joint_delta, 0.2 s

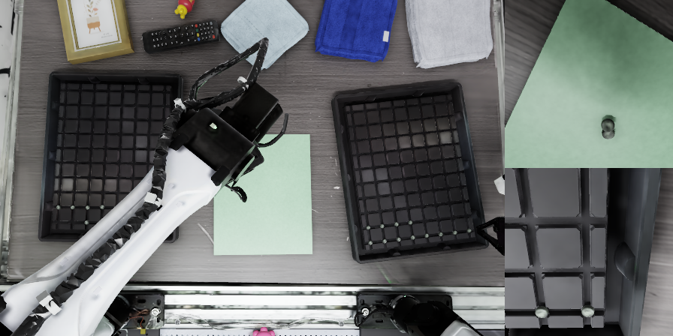R joints -38 83 54 -62 0 -45, 179 -450 75, -1 0 -100, 11 -99 -1, 29. L joints -39 117 92 -64 1 -68, 307 57 66, 0 -3 -100, 50 -87 3, 19. Camera 259 27 609, 7 -1 -100, 1 -100 1

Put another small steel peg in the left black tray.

R500500500500500500501 L478546546479494395501
